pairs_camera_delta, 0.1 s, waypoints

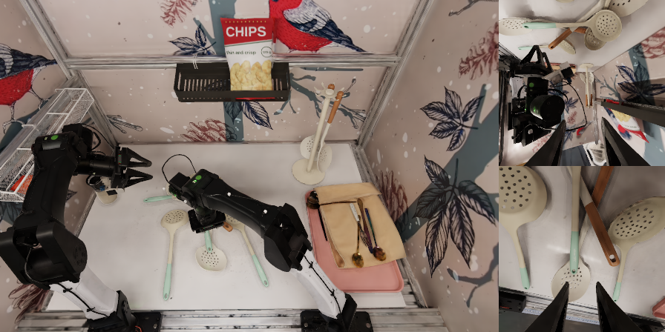R -126 198 823, -1 61 80, 95 -25 20, 37. L -294 12 738, 81 11 57, -29 -77 57, 45. Camera 874, 0 -64 -77

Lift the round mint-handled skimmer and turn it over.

R: position x=-13 y=+25 z=+35 rotation rx=+0.0 ry=+0.4 rz=+0.0 grip=-1 | L: position x=+1 y=+0 z=+0 rotation rx=+0.3 ry=-0.3 rz=+0.1 grip=+1
